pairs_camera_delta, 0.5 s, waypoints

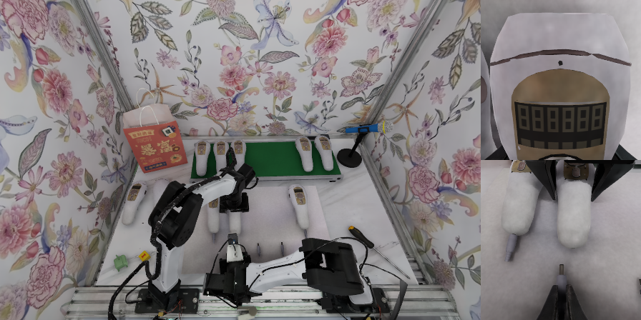R -24 326 831, -10 -25 96, 99 -9 8, 9. L -24 204 940, 0 58 81, 100 -5 3, 64. Camera 875, -1 -64 -76

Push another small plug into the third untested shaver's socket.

R: position x=+7 y=-7 z=+20 rotation rx=+6.1 ry=+3.9 rz=+2.7 grip=-9 | L: position x=+0 y=+0 z=+0 rotation rx=+0.0 ry=+0.1 rz=-0.2 grip=-30
